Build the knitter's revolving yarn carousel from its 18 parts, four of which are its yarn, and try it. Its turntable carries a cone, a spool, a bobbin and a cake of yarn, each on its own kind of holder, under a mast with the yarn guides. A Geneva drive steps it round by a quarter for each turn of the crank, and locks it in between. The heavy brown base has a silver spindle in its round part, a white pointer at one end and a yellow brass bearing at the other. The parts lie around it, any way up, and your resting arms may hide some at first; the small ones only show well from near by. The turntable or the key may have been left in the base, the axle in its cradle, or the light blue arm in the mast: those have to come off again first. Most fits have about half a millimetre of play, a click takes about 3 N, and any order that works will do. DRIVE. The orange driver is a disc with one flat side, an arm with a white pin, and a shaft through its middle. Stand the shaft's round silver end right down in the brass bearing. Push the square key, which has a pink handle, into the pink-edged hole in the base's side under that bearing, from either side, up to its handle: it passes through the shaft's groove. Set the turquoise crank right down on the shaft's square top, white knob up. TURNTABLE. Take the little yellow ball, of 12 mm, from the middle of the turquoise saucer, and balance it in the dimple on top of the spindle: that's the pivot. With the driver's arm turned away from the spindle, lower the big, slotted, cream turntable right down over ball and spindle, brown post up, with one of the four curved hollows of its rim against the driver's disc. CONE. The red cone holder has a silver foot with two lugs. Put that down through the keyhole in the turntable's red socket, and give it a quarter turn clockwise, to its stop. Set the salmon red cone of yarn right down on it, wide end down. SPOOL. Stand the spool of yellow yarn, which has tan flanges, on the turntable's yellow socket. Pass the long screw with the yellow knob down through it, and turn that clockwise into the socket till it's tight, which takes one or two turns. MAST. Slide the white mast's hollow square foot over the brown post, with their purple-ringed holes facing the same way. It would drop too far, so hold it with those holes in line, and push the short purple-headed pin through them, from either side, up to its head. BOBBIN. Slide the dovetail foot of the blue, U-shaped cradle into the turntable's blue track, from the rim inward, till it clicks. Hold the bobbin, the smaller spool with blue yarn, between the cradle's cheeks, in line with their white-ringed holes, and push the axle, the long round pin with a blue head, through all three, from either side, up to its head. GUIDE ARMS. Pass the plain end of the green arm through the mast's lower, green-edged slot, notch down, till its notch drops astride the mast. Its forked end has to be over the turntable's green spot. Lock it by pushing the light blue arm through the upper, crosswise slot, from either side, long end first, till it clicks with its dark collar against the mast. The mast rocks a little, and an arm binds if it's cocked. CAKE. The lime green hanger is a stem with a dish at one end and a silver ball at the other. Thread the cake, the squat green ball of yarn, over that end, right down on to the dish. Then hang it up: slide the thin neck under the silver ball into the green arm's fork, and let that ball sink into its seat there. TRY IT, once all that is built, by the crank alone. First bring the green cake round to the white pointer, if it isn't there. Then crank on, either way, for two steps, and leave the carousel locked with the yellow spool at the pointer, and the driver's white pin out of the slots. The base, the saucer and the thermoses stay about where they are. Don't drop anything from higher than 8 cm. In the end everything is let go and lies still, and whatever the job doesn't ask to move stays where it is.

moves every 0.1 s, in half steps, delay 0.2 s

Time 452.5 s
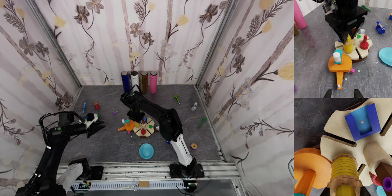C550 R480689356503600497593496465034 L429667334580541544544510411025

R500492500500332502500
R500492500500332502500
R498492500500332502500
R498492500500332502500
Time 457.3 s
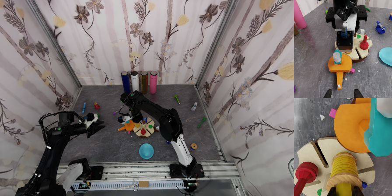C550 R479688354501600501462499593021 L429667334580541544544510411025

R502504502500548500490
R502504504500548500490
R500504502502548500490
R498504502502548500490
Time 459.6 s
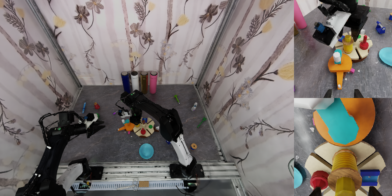C550 R479686355502600501508499600054 L429667334580541544544510411025

R528464478505550490500
R532478473505554490500
R530482474509558491500
R534488475509560491500
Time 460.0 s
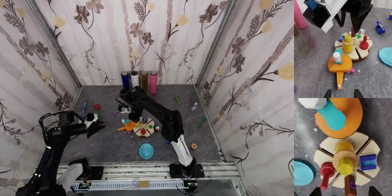C550 R480677354502600504526496597054 L429667334580541544544510411025

R534494477511560491500
R536496477511560491500
R534496479513560491500
R534494483513560493500
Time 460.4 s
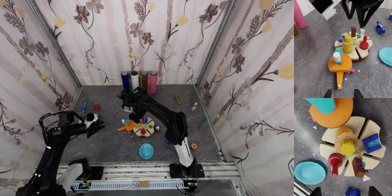C550 R484673349505600506551492586054 L429667334580541544544510411025

R534496483515560493500
R536498483514560495500
R536498483516558495500
R535498485516558495500
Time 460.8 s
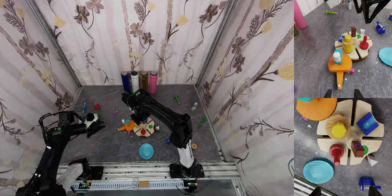C550 R489671346509599509572488568054 L429667334580541544544510411025

R533500489518558498500
R533504491518560498500
R533508491520560498500
R531514493520560498500
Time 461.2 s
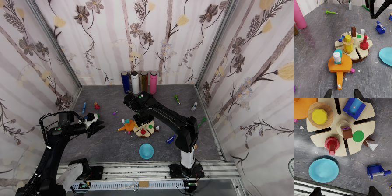C550 R494669342511599511588485546054 L429667334580541544544510411025

R531522493520560498500
R533530495520560498500
R533538495520560496500
R535542493520558496500
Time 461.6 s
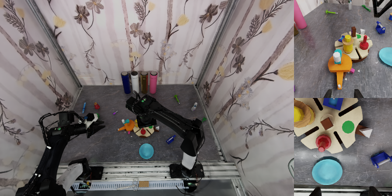C550 R499670338514598514597483519054 L429667334580541544544510411025

R535544493522558496500
R539546493522558498500
R539544493524558498500
R541544493524558498500
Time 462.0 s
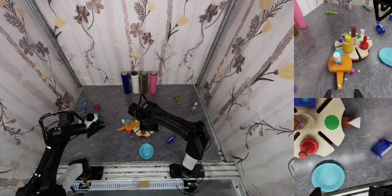C550 R504676335519597515598482491054 L429667334580541544544510411025

R541546493526558496500
R545546492526558496500
R547548492526558496500
R549546492528556496500
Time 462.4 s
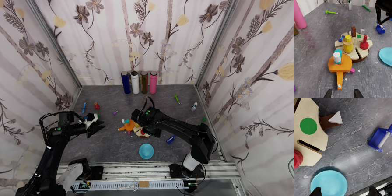C550 R510682331523596516592484463054 L429667334580541544544510411025

R549546492530556497500
R551548490528552496500
R551548492526546496500
R540538497522534496500
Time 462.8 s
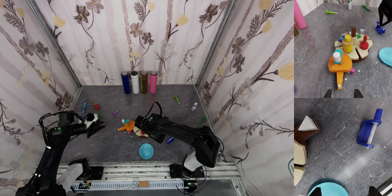C550 R517688328527594518579489439054 L429667334580541544544510411025

R536534503519524494500
R532530507517518493500
R536532505513514491500
R536528505511512489500
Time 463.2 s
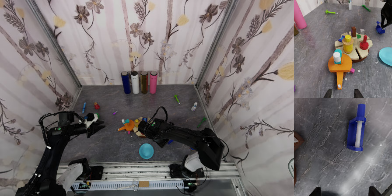C550 R522694325529594519567494426054 L429667334580541544544510411025

R532524505511508489500
R530522506509508489500
R532520507509508489500
R532520507509508489500
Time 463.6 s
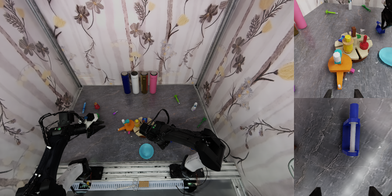C550 R524697324531593520564496423054 L429667334580541544544510411025

R534520505509506489500
R532516505507504489500
R528510506507504489500
R523506508507502489500
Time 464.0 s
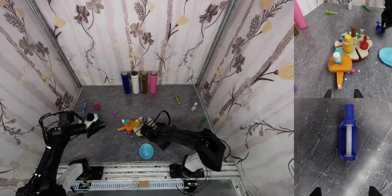C550 R526700324531593520561497421054 L429667334580541544544510411025

R522506506505502488500
R524506506505502488500
R524506506505502488500
R522506504505500490500
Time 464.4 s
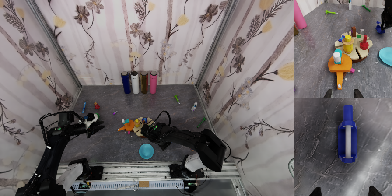C550 R526700324532593521561497420054 L429667334580541544544510411025

R514506501503500492500
R506502500
R502502502
hold
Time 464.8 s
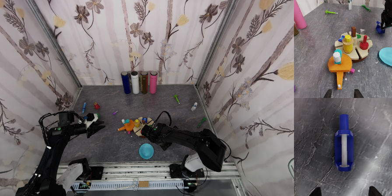C550 R529700325535591523560497420054 L429667334580541544544510411025

hold
hold
hold
hold
hold
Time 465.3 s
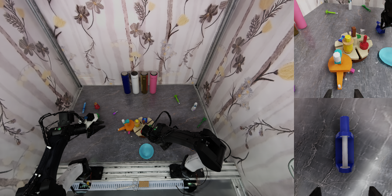C550 R529700325536590523560497420054 L429667334580541544544510411025

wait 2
R506520504
R511536509
R515544509
R509536511
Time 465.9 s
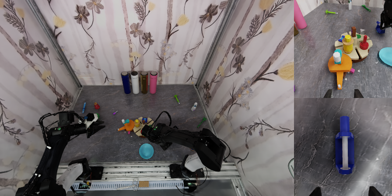C550 R530702325536590523559496419054 L429667334580541544544510411025

R501528514
R499522514504496504500
R501522512
R501518510
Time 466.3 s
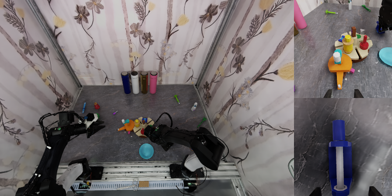C550 R533708326537590521558495419054 L429667334580541544544510411025

R501518512
R501516512
R503516510
R501512508
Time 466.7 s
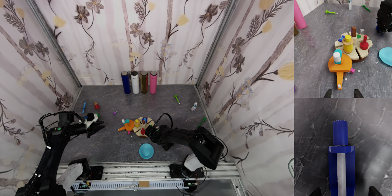C550 R533711327536591522559496419054 L429667334580541544544510411025

R500506506
R500502506
R500500504
hold
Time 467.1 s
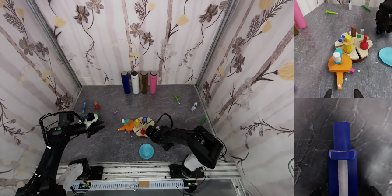C550 R534713328536591522559496419054 L429667334580541544544510411025

hold
hold
hold
hold
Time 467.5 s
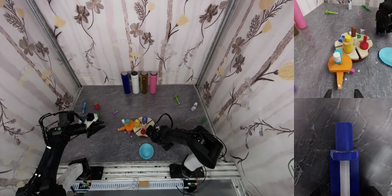C550 R534713328536591522559497420054 L429667334580541544544510411025

R500500500500500500460
R500500500500500500460
R500500500500500500464
R500500500500500500472
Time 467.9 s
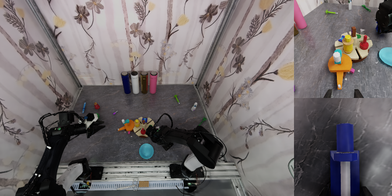C550 R534713328536591523560497420033 L429667334580541544544510411025

R500498500500500500472
R500498500500500500472
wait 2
R504486494494498496490
R509474489491494493490
R496442496484482495490
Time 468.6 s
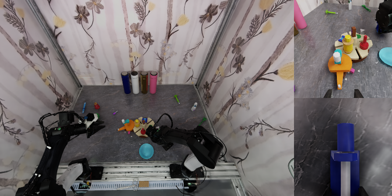C550 R534713328536591523560496420029 L429667334580541544544510411025

R477414508480472500490
R456400524477462506490
R450404528473456510490
R452416524471450508490
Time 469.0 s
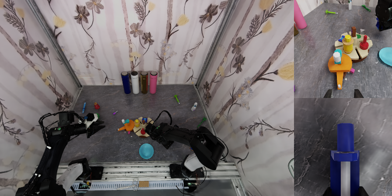C550 R532705330536591521566491426029 L429667334580541544544510411025

R452422522469446507490
R454428520469442507490
R454428522471442510490
R458428521475442510490
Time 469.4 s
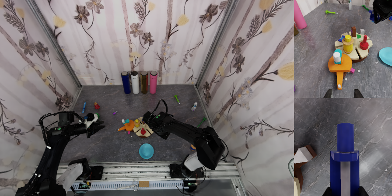C550 R524691337527594521581489443029 L429667334580541544544510411025

R458426519477442512490
R462426517481440512490
R464424517483440513490
R467424515485440513490
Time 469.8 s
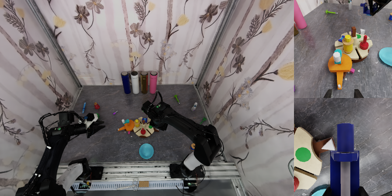C550 R518679343518597518594489468029 L429667334580541544544510411025

R467424513487440513490
R469426513491438515490
R471428514493438515490
R468438517497438516490
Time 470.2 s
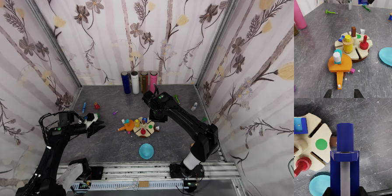C550 R515667347509598518600492495029 L429667334580541544544510411025

R464448523499438518490
R457476533499438516490
R450494542501438516490
R446520550501436516490
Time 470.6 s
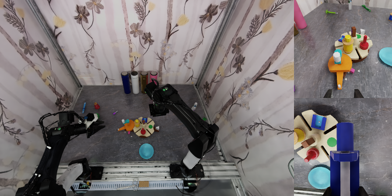C550 R512658351499598518597496522029 L429667334580541544544510411025

R441532559504436518490
R442540565506436521490
R442546565508436521490
R445554562506436521490
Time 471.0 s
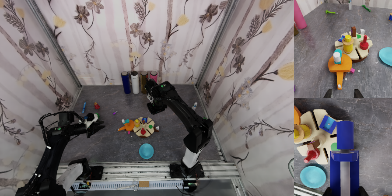C550 R508662357494599515588498548029 L429667334580541544544510411025

R447558562508436521490
R449560560510436521490
R453558560510436523490
R453558558512438523490
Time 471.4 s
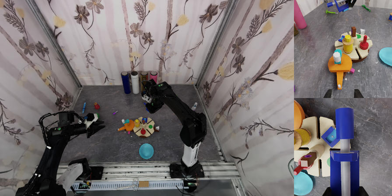C550 R505672365487598512571501571029 L429667334580541544544510411025

R455558558514438525490
R459562553514440525490
R464560549514442525490
R465538539510456523490
